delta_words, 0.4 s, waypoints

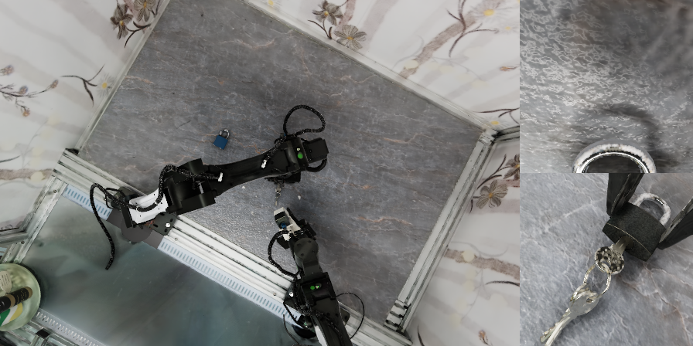R 90 866 -76, -24 62 74, 86 -22 46, 8. L 70 893 31, -3 97 -25, 99 1 -10, 31. Camera 920, 1 100 5, 100 -1 0

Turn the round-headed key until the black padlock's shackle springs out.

R left 9 up 17 away 17 tipaway 5 cw 11 tipleft 8 close 8 L left 2 up 12 away 2 tipnear 4 ccw 7 tipright 1 close 12
